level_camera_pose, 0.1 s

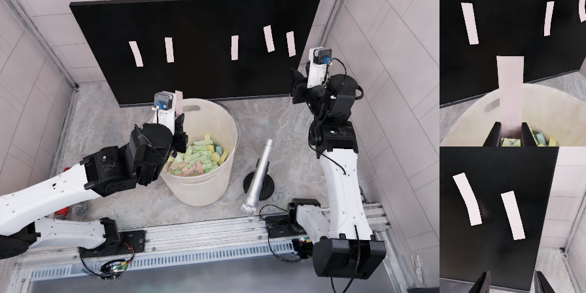R 215 502 536, -21 9 97, 98 1 21, 41. L -117 516 393, 24 26 94, 97 4 -25, 17. Camera 881, -2 86 51, 100 2 0
R554626384479509597598501521041 L471629348524526594597504475017

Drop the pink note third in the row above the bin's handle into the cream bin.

R554626384479509597598501521040 L468633344526531592596503472000
